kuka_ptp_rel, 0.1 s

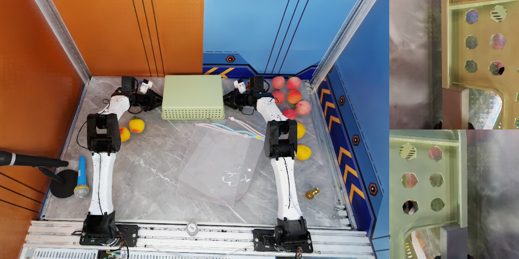R joints 5 163 137 -26 -55 36, 608 -113 20, 28 84 -46, 0 -47 -88, 17. L joints 1 156 125 -24 56 -32, 598 172 19, 33 -82 -47, 4 -48 87, 18. Camera -99 -11 933, 51 3 -86, 3 -100 -1

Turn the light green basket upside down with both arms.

R: PTP_REL {A1 -0.07, A2 0.01, A3 0.04, A4 0.28, A5 -0.34, A6 -0.06}
R: GRIP(31.2)
L: PTP_REL {A1 0.12, A2 0.04, A3 0.14, A4 0.03, A5 0.12, A6 -0.03}
L: GRIP(29.8)
